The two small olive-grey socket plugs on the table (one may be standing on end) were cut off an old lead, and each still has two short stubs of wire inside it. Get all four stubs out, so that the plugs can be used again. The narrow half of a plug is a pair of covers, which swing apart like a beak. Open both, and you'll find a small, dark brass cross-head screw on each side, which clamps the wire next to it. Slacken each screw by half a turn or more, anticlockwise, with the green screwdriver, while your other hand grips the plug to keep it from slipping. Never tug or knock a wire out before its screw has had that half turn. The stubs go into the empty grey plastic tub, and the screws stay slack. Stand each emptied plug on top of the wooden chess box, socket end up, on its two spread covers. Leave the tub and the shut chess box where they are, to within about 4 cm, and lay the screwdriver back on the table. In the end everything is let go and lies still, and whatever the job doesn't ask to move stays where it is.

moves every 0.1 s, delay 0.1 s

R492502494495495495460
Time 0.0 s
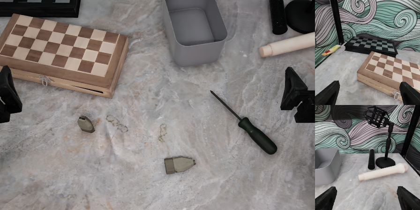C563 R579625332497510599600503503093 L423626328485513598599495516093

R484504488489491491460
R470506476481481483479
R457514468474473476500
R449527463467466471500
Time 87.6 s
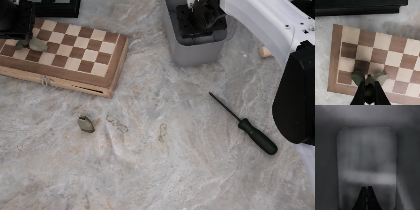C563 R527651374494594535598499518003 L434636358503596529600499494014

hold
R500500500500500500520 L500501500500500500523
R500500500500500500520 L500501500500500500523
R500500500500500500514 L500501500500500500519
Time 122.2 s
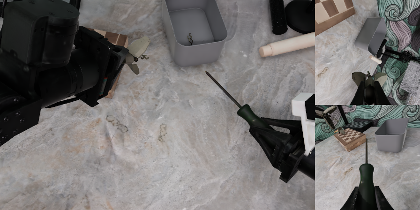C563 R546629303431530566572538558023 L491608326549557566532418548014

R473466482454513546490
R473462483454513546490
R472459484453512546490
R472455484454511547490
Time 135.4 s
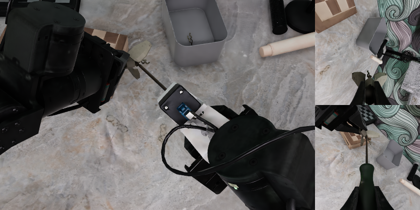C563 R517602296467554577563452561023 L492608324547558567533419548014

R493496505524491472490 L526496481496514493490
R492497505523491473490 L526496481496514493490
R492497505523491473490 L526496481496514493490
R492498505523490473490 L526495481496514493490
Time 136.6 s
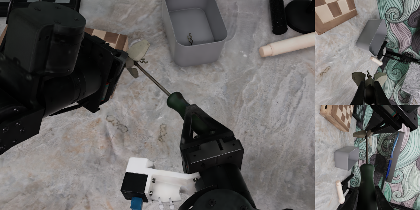C563 R517601298476518595479403513023 L491608324545558568533419548014

R493501501515491478490 L529495478496517492490
R493502501512492481490 L530495478496517492490
R493502501507494487490 L529496477495517493490
R493504501504495492490 L529496477495517493490
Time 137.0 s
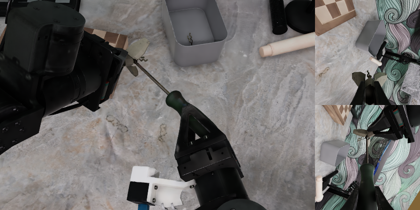C563 R517599298474509596461408498023 L491607325545557568532418547014

R494505501501496496490 L529497476495517493490
R494506500500496498490 L528498476494517494490
R494507500500496499490 L528499476494517494490
R494507500499496499490 L528499475494517494490
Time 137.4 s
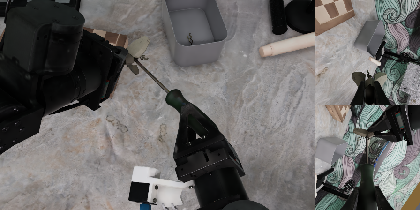C563 R516599298474508596458409496023 L491607325545557569532418547014

R494507500499496500490 L528499475494517494490
R494507500499496500490 L528499475494517494490
R494507500499496500490 L528499475494517494490
R494507500499496500490 L525499479494515494490
R495507500499496500490 L521500482495514495490
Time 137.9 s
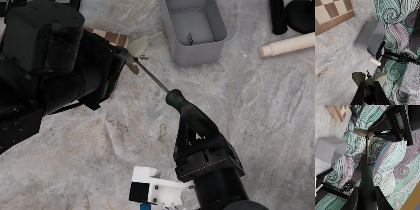C563 R516599298474508596458410496023 L491607325545557569532418547014

R498505495499496500490 L514500488496511496490
R502504490499496500490 L507501494496508497490
R508502483495497504490 L502501499497506498490
R514500478491499508490 L497502503498503499490
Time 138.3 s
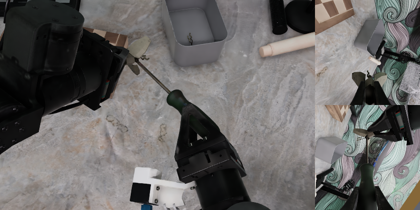C563 R517598297472508596459409496023 L493607324549557567532418547014

R518501476483503518490 L494502506502505504490
R522502478476509526490 L492501507505507508490
R522504485469511537490 L492501507515519518490
R523510490465511544490 L494501506523530526490
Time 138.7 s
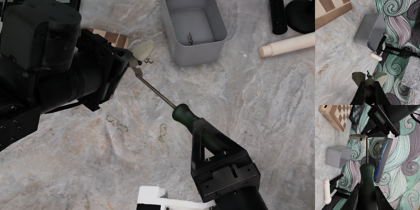C563 R519593289469517594486402514023 L493607324552556564540418541014

R522518496462510551490 L496500504531538532490
R518519499460508556490 L498500503536543534490
R513516499458508561490 L499500503539546535490
R506511497458507564490 L499500503542547535490
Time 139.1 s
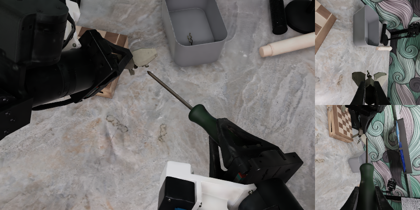C563 R526596290465533588539420545023 L492606324559555559571429496014

R501509495457505565490 L499500503545547534490
R498509495456504564490 L500500502547547533490
R497511494455503563490 L501501502549546531490
R494513492454501561490 L501501502550546530490
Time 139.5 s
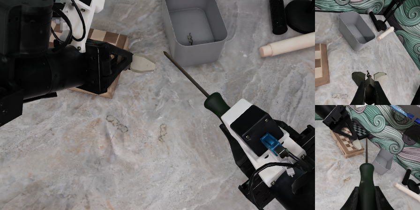C563 R529595292451537579579481559023 L492606324568553552572467439014

R492512491454499560490 L501501502552545528490
R491506491454498560490 L500500502554545527490
R490502490454496559490 L500499501555544525490
R489499489455494558490 L500498501557543524490
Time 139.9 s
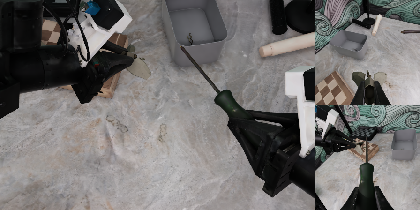C563 R531597294435535568574551544023 L493605325575549545540521411014

R489496489455491555490 L501499501558542522490
R490496489455489552490 L501499500559541521490
R491494489455487549490 L500500500551535517490
R492494489454485546490 L499500500544529513490
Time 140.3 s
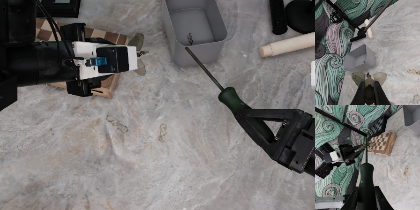C563 R532596295420523555535593512023 L494604325581543538496570429014

R493494489455483541490 L498501500529520508490
R494493490457483536490 L497502501516512504490
R489494493468484527490 L496503502507506502490
R484496497477487519490 L495504502503503501490
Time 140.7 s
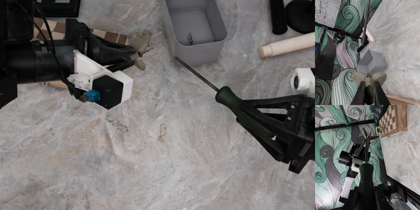C563 R532596297409512539500596471023 L495603324584540535481584449014

R481499502487491511490 L494504503
R479502506493494506490 L494504503
R482501506498496504490 L496504503
R486500508 L498504501
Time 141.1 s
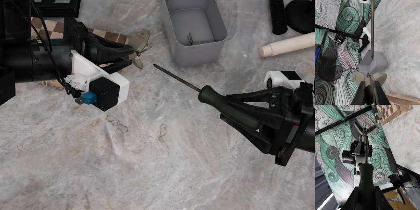C563 R525598298405509529496591458023 L494604325585540535480585451014

R493497507
R497495503
R499495501
R499496500
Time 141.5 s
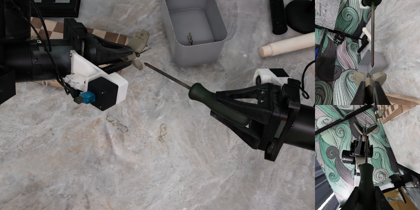C563 R524598300405508530494591459023 L494604325585540534480585451014

R499497500
R499498500
R499498500
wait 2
L501500498
L502499497
L504499495
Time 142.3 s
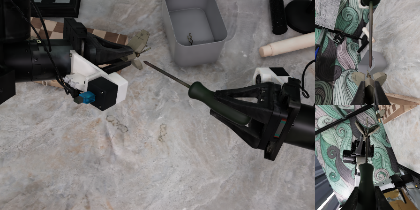C563 R524597300405507530494591459023 L494604325585540534480585451014

L505498493
L505497493
L505496493
L505493494
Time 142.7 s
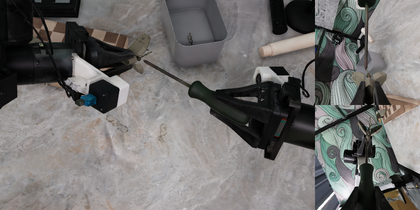C563 R524597300405507530494591459023 L495606324585541533479583449014

L503492496
L502490497
L501490498
L501491498
